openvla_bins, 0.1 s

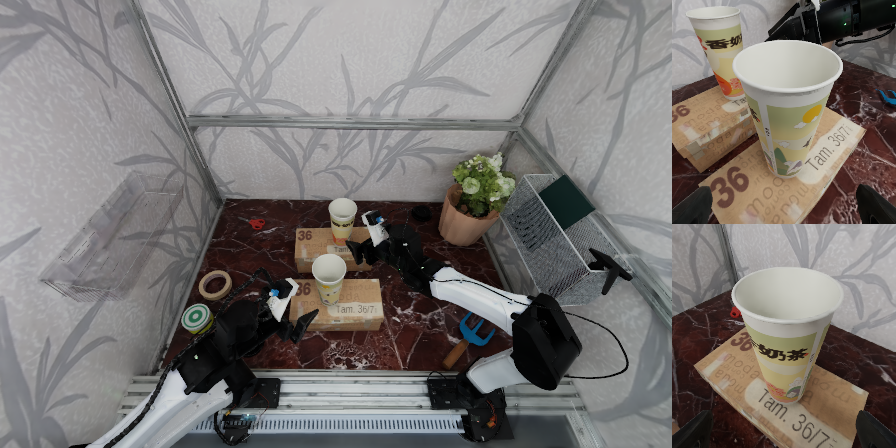R 76 37 827, -57 -35 74, 80 -45 40, 93. L -89 193 691, 66 -30 69, 72 53 -45, 93. Camera 879, 1 -65 -76

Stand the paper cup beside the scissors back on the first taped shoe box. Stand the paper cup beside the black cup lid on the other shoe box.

128 128 128 128 128 128 255 128 128 128 128 128 128 255
